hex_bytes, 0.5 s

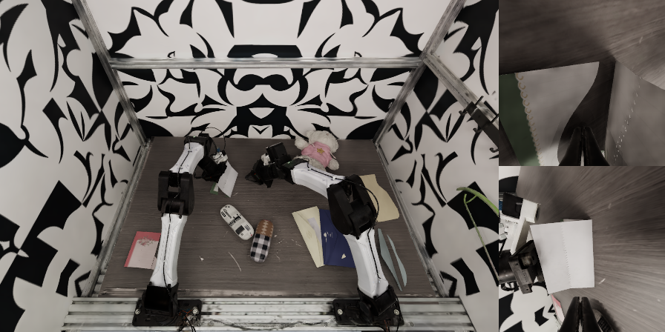R 4 821 591, -71 65 26, 61 76 -23, 0. L -100 890 616, 50 86 -8, 84 -50 -20, 0. Camera 904, 1 78 62, 100 -1 0

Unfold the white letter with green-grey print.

77E87660978F7E47E0A2780689E8238D87CA7DB5CF
